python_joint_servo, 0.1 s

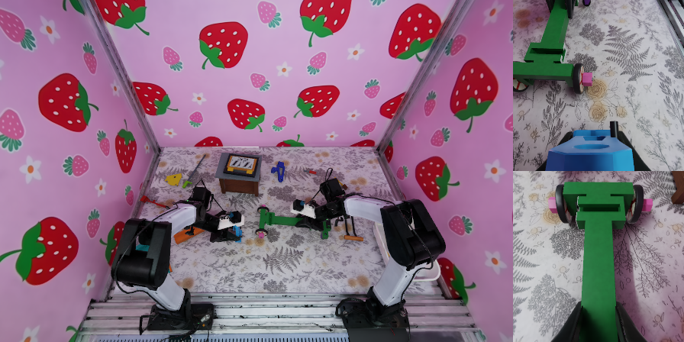R joints 16 103 54 -23 -41 -62, 310 -99 46, 7 71 -70, 100 -10 1, 28. L joints -9 93 48 -35 49 81, 255 137 70, -3 -76 -65, -100 6 -2, 39. Camera -122 61 885, 64 0 -77, -1 -100 -1
right.servo_j([0.284, 1.790, 0.948, -0.402, -0.718, -1.086])
right.gripper.move(0.028)
left.servo_j([-0.149, 1.616, 0.829, -0.616, 0.853, 1.412])
left.gripper.move(0.039)

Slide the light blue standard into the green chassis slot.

right.gripper.move(0.000)
left.servo_j([-0.306, 1.569, 0.896, -0.585, 0.808, 1.200])
left.gripper.move(0.000)
